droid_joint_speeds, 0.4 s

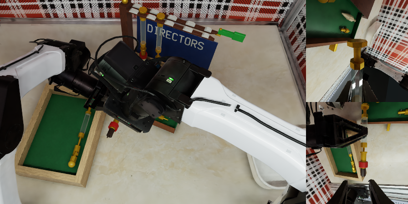R joints 56 103 101 -63 -1 80, 248 53 225, 24 37 -90, -38 -82 -44, 32. L joints -15 124 90 -68 64 -5, 325 60 121, -31 -85 -43, 15 -49 86, 14. Camera -6 0 755, 47 -4 -88, -2 -100 3

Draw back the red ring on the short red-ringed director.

[0.02, 0.02, -0.08, 0.11, -0.01, 0.03, 0.63, 0.00, 0.00, 0.00, -0.01, 0.00, 0.00, 1.00]
